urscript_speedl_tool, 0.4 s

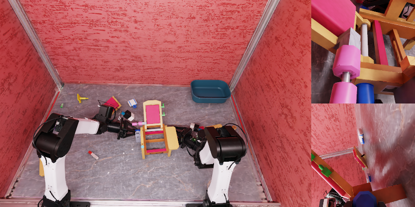R 116 817 485, -70 20 69, 3 97 -25, 21. L -85 818 475, 93 36 1, 10 -24 -96, 18. Camera 872, 2 78 63, 100 -2 0

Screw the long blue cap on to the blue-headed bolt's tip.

speedl(in_tool([-0.001, 0.000, 0.001, 0.00, 0.00, 0.00]), a=5) # right
rq_move(210) # right
speedl(in_tool([-0.002, 0.003, 0.001, 0.00, 0.00, -0.01]), a=5) # left
rq_move(223) # left
